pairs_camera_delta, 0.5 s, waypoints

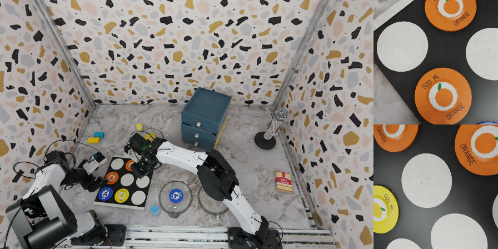R -216 218 848, -47 59 66, 55 -38 74, 0. L -384 224 846, 40 20 90, 71 55 -44, 86. Camera 866, 0 -64 -77

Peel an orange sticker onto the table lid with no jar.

R: position x=+9 y=+38 z=+37 rotation rx=-1.5 ry=+2.4 rz=-1.3 | L: position x=+20 y=+24 z=+43 rotation rx=-2.0 ry=-0.4 rz=-0.4
